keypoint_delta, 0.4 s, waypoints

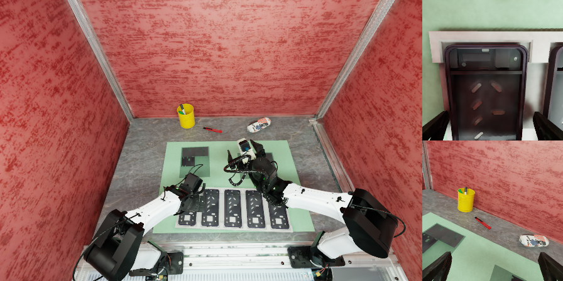R 111 655 464, -31 13 94, 91 -24 33, 94. L -110 860 302, 2 97 25, 100 -1 -4, 95. Camera 883, -1 79 61, 100 2 0

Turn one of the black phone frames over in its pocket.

L499500501480502502514498500
